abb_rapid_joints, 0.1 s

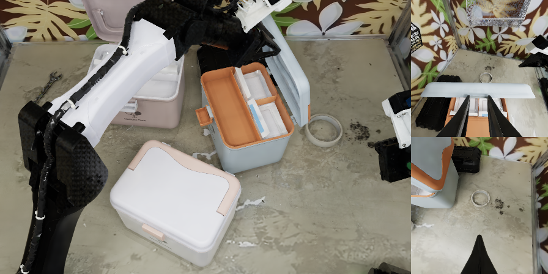R joints -24 54 42 -40 -26 -28, 265 -331 169, 67 19 -72, 26 -97 -1, 0. L joints -37 127 133 -41 32 20, 421 -122 290, 22 -82 -52, -97 -26 0, 31. Camera -98 16 789, 54 -2 -84, -3 -100 0
T_ROB_R: MoveAbsJ [-23.8,53.5,41.7,-40.2,-26.2,-28.2], vmax, fine, tool0;
T_ROB_R: g_MoveTo 0.0;
T_ROB_L: MoveAbsJ [-36.9,127.2,132.7,-41.1,32.1,20.3], vmax, fine, tool0;
T_ROB_L: g_MoveTo 30.5;

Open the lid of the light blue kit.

T_ROB_L: MoveAbsJ [-36.6,126.9,132.1,-41.1,33.0,20.4], vmax, fine, tool0;
T_ROB_L: g_MoveTo 28.0;
